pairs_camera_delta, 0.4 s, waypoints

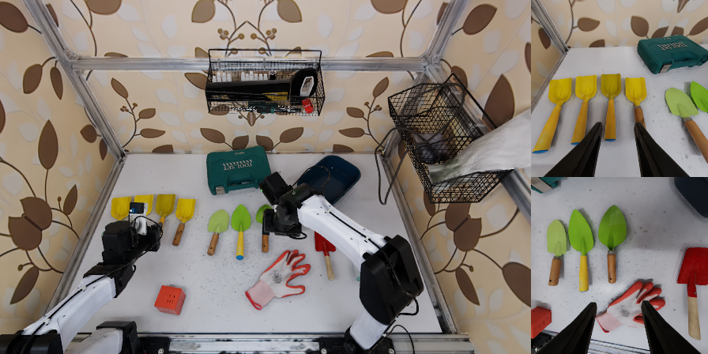R 36 157 857, -14 42 89, 99 9 11, 59. L -351 152 887, 6 -33 94, 100 4 -5, 46. Camera 889, -1 -64 -76

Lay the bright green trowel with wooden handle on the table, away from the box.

R: position x=+1 y=-1 z=-3 rotation rx=+0.4 ry=-0.1 rz=+0.4 grip=+1 | L: position x=+0 y=+0 z=+0 rotation rx=+0.0 ry=+0.0 rz=-0.1
